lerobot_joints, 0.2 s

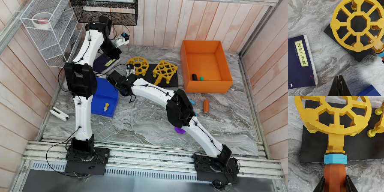R joints 60 148 135 -57 42 47, 387 115 71, 69 -14 -71, -1 -98 19, 28. L joints -4 129 131 -76 15 39, 491 221 168, 24 -27 -93, -72 -70 1, 0. Camera -186 33 894, 52 3 -85, 7 -100 1
{"right_j1.pos": 59.6, "right_j2.pos": 148.5, "right_j3.pos": 134.6, "right_j4.pos": -56.8, "right_j5.pos": 41.7, "right_j6.pos": 46.9, "right_grip.pos": 31, "left_j1.pos": -4.1, "left_j2.pos": 129.5, "left_j3.pos": 131.4, "left_j4.pos": -76.2, "left_j5.pos": 15.2, "left_j6.pos": 39.1, "left_grip.pos": 0}

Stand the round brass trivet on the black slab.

{"right_j1.pos": 59.5, "right_j2.pos": 148.7, "right_j3.pos": 134.6, "right_j4.pos": -57.1, "right_j5.pos": 41.7, "right_j6.pos": 46.8, "right_grip.pos": 0, "left_j1.pos": -4.1, "left_j2.pos": 129.5, "left_j3.pos": 131.4, "left_j4.pos": -76.2, "left_j5.pos": 15.2, "left_j6.pos": 39.1, "left_grip.pos": 0}
